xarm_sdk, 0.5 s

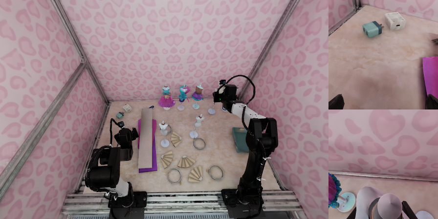R 610 -287 183, 88 4 -47, 5 -100 0, 40. L 385 358 74, 84 26 -47, 34 -94 8, 93. Camera -105 90 878, 64 1 -77, -2 -100 -2
right.set_servo_cartesian([610.2, -286.9, 183.3, 179.7, -62.1, 3.0])
right.set_gripper_position(362)
left.set_servo_cartesian([385.3, 358.1, 73.8, 170.7, -61.9, 28.0])
left.set_gripper_position(850)

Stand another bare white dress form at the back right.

right.set_servo_cartesian([614.8, -291.7, 177.1, 180.2, -62.2, 1.2])
right.set_gripper_position(319)
left.set_servo_cartesian([385.5, 358.2, 74.1, 170.7, -61.9, 28.0])
